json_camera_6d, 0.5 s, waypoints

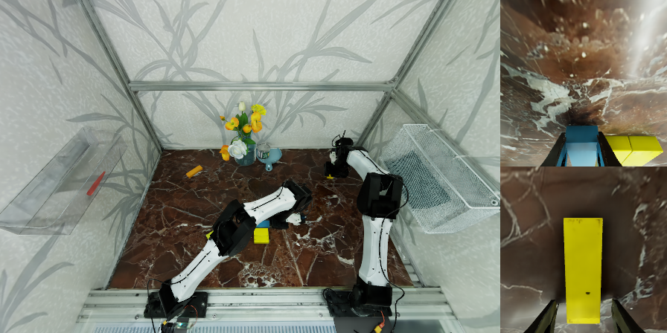R 418 46 976, 4 42 91, 99 11 -9, 55. L 94 244 807, -25 60 76, 0 78 -62, 28. Camera 796, 0 -64 -77
{"right": {"position": [0.418, 0.046, 0.976], "rotation": [0.135, -0.902, 0.410, 0.990, 0.107, -0.091], "gripper": 0.055}, "left": {"position": [0.094, 0.244, 0.807], "rotation": [0.968, 0.159, 0.196, -0.002, 0.781, -0.624], "gripper": 0.028}}

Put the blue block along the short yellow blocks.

{"right": {"position": [0.418, 0.046, 0.974], "rotation": [0.138, -0.901, 0.411, 0.990, 0.108, -0.095], "gripper": 0.055}, "left": {"position": [0.098, 0.246, 0.805], "rotation": [0.972, 0.150, 0.182, -0.002, 0.776, -0.631], "gripper": 0.017}}
